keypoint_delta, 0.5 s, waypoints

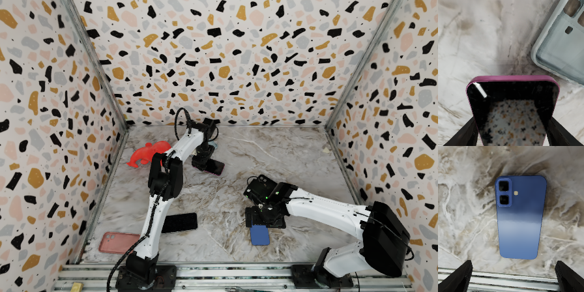R 163 813 300, -8 100 5, 100 8 0, 94. L -63 847 601, 4 100 7, 36 -8 93, 71. Camera 893, 1 77 64, 100 -1 0

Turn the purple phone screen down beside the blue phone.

R531472506425435518408519476 L485447438577454522568504564
